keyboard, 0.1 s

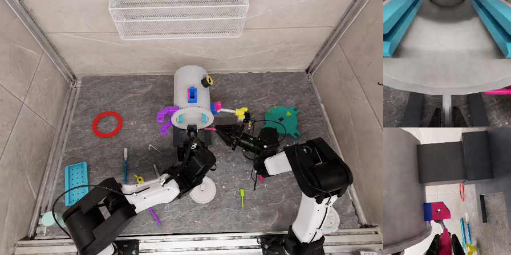R 102 733 368, -88 5 47, 1 100 -9, 13. L 5 728 332, -1 38 92, 100 -2 2, 11. Camera 838, 0 89 45, 100 0 0

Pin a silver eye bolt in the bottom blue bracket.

R> x13 L> r1 w2 x11
